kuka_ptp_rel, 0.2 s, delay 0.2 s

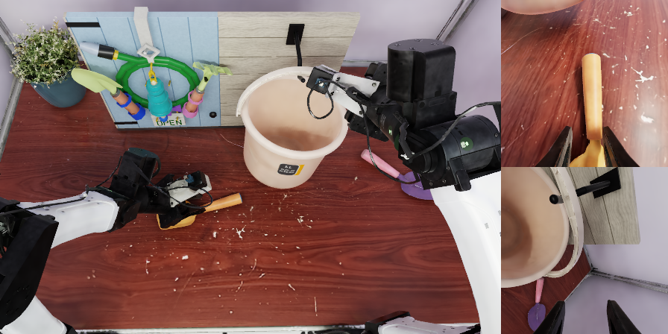R joints 17 80 98 -55 13 -62, 378 -231 369, 79 -1 -61, 58 -32 75, 39. L joints -24 102 43 5 37 41, 306 62 33, 19 -74 -65, -97 -24 -1, 31. Camera -7 -7 861, 44 -6 -90, -2 -100 5

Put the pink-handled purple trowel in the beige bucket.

R: PTP_REL {A1 -8.73, A2 3.34, A3 -2.59, A4 -0.06, A5 -5.18, A6 -0.70}
R: GRIP(44.0)
L: PTP_REL {A1 -6.02, A2 5.71, A3 16.42, A4 -18.67, A5 -12.39, A6 -2.02}
L: GRIP(41.1)
